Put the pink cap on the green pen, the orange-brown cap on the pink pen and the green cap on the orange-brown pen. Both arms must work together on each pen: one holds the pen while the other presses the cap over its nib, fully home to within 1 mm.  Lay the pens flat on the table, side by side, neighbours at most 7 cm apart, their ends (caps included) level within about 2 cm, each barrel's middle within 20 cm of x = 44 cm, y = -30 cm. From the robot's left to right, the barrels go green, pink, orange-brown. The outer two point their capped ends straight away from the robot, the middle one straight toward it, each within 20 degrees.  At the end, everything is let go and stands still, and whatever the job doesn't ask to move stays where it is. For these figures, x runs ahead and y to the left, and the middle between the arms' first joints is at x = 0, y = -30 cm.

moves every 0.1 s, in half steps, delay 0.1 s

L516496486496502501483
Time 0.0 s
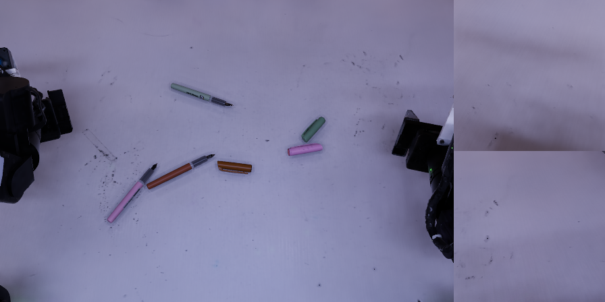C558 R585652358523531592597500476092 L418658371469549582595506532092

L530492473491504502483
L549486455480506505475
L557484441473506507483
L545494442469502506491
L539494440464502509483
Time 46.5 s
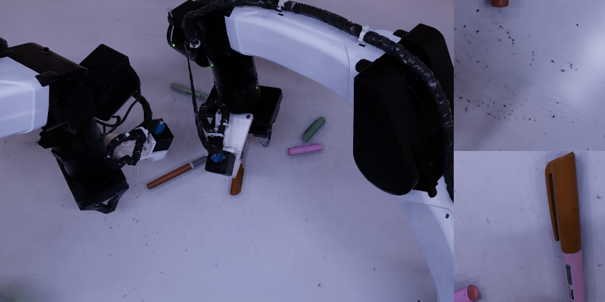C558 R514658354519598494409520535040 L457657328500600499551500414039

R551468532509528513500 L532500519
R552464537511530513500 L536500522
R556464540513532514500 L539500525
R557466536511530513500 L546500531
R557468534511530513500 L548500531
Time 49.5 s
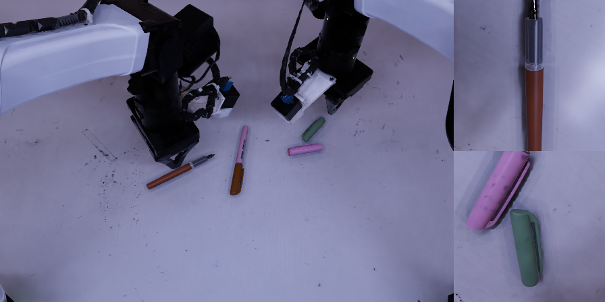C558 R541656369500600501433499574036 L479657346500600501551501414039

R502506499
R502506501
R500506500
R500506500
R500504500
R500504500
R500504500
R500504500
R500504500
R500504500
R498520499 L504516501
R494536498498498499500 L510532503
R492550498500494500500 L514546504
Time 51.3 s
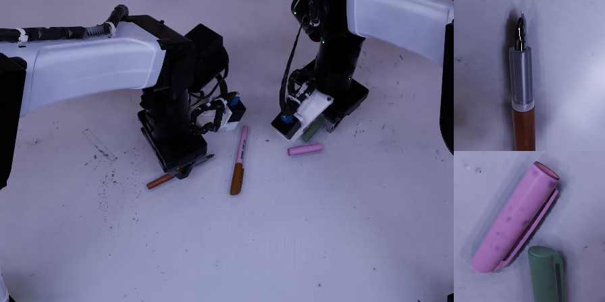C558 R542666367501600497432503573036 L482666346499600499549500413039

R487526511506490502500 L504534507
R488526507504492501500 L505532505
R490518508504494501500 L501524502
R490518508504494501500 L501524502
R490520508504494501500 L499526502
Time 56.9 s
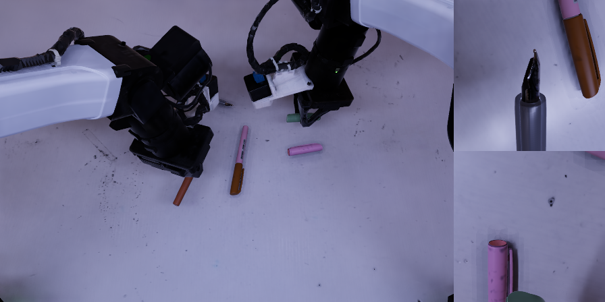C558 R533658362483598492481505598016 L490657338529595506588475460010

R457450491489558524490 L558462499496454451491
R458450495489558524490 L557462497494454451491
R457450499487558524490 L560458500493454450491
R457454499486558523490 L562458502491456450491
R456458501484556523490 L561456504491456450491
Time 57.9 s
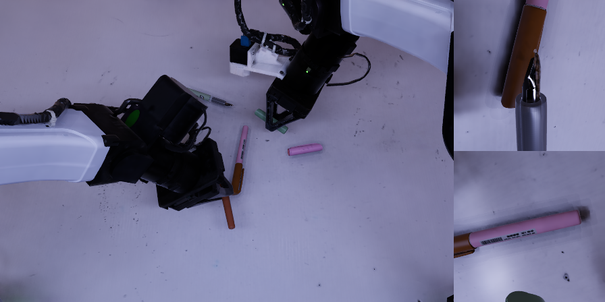C558 R519658360461591488543530585016 L502661331557581513580442516010

R454462519475552522490 L538458527506494477491
R453460523475552522490 L529466531507498483491
R453460523473550522490 L524468533508500486491
R453462523472550519490 L522464535510502486491
R451462522470548519490 L521458537512502487491
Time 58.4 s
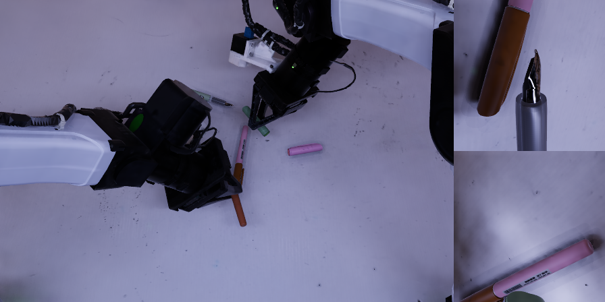C558 R513659362451586485564548561016 L505661332560579513576438521010

R451462520470548519490 L522454535512500485491
R452460518470546519490 L523456531512502487491
R454460517470546519490 L519458528512502487491
R457460515477538517490 L520458526512502487491
R459460514481530516490 L518458526512502487491
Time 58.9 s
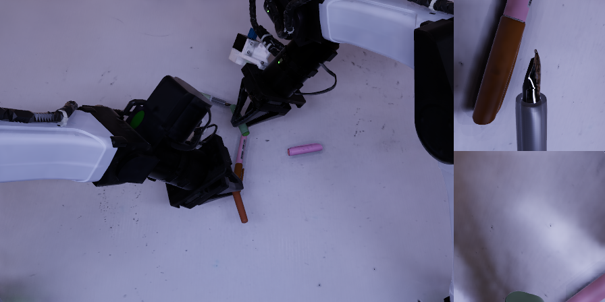C558 R506660363442579482574561529016 L505661334561578514575438521010

R463462509490518514490 L517462523511502489491
R467464506497512512490 L512470516508502492491
R475464508504506509490 L508480508505502495491
R484464504506504510490 L503488503
R490466497506502508490 L500492500
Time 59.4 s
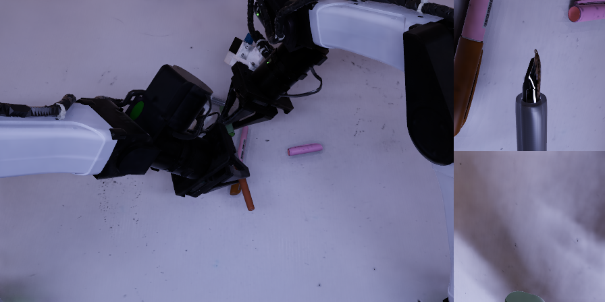C558 R501661362438576481575564516016 L508657337565575516572433519010

R495466497506502508490 L500494500
R495462495506502508490 L498496499
R493454494510502509490
R494450498510500509490
R493442502512500509490
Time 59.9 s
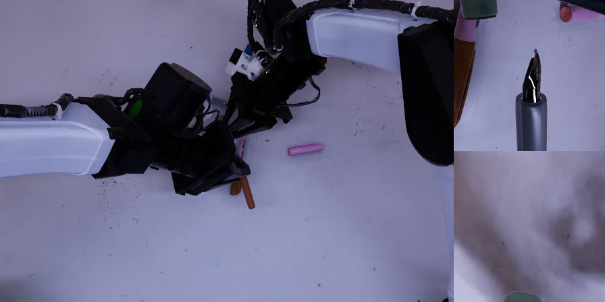C558 R501665359439577479576564513016 L508656337565574517572433518010

R491434512513500512490
R493434512513500512490
R493434512513500512490
R493434512513500512490
R493438511514500510490
R495452509511500507490
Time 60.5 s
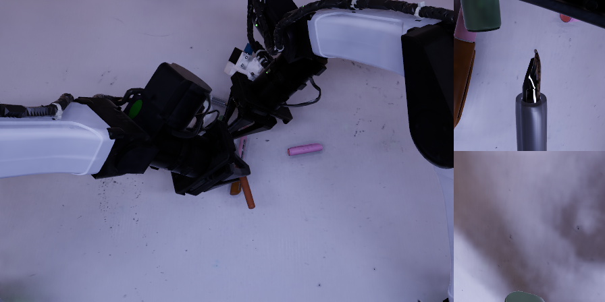C558 R501662359438576480575565515016 L508656337565574517572433518010

R496472507507500504490
R498494506
R501504502
R501504502
R499504502
R501504502
R501504502
R501504502
R500504500
R500504500
R502506501
R502506501
R503502497
R506500491
R506500491
R506500493
R506500491
R506500491
R506500491
R506500491
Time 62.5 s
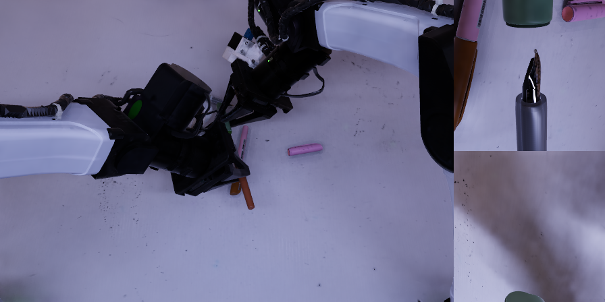C558 R500656360435575484573567517016 L508656337565574516572433518010

R504498493
R503494497
R500492500
R500494500
hold
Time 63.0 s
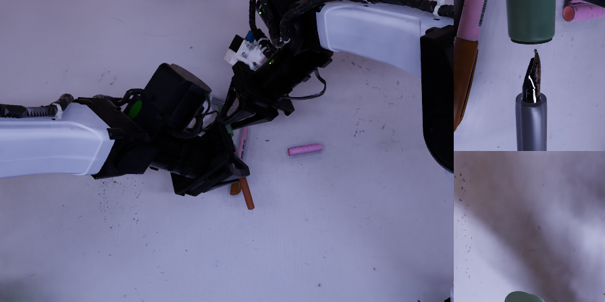C558 R501656359436575483573566517016 L508656337565574516572433518010

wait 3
R502502499
R501504498
R502504494
R502500494
R503498490
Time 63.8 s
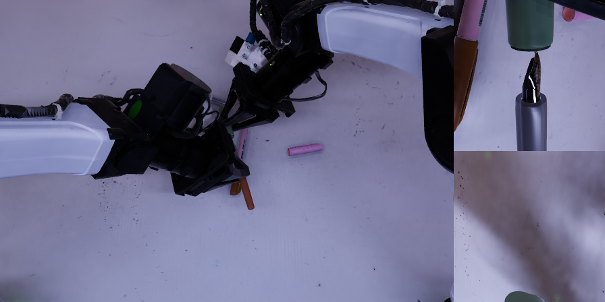C558 R501657359436575483573566517016 L508656337565574516572433518010

R504498486
R505500481
R506502477
R506504469
R508504461495502497490 L499502504
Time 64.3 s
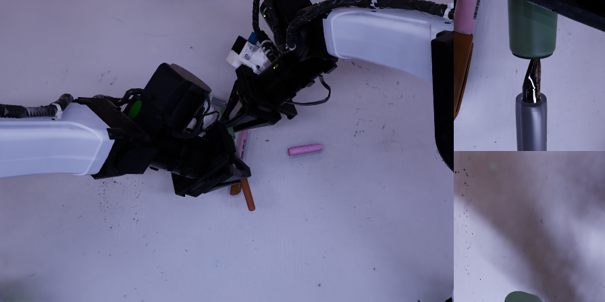C558 R501656357434574485571567520016 L508656336566573515571432518010

R511504457495502497490 L498502506
R510504461 L497502503
R510502470 L499502502
R509502473
R507504481
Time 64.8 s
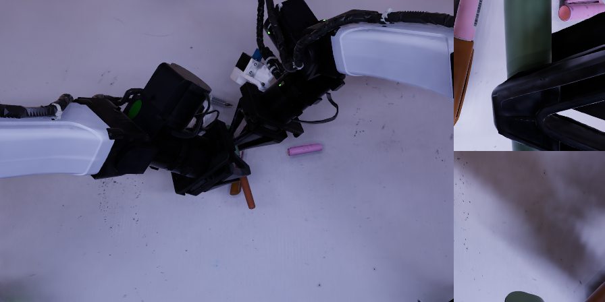C558 R503656348435574483572567518016 L508656337566574517571432518010

R506504485
R505504481
R506504479
R507504475
R505504472 L497502503
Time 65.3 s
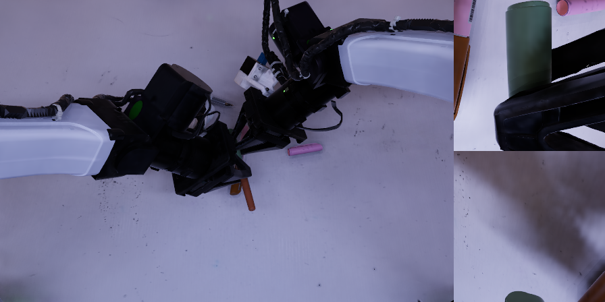C558 R504656347434574486572568517016 L508656336566573515572432515010

R505504472 L497502505
R503504474497496497490 L496502507
R502504476497494497490 L494502509499494502491
R502504476497494497490 L494502509499494502491
R502504476497494497490 L495502509499494502491
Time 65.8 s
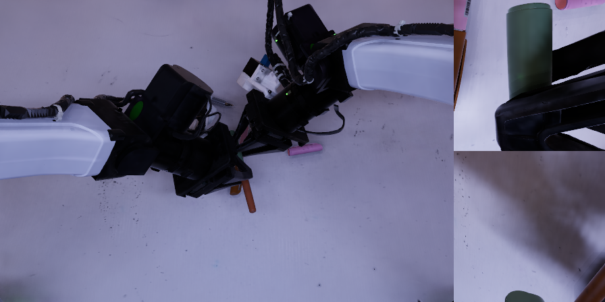C558 R505656346433574487572568516016 L509656335566573514572432515010

R502504476497494497490 L495502509499494502491
R503504480497494497490 L496502507
R503502480495494497490 L496502507
R503502480495494497490 L496502507
R503502480495494497490 L496502507
R503502482495494497490 L496502507
R503502482495494497490 L495502509
R503502482495494497490 L495502509
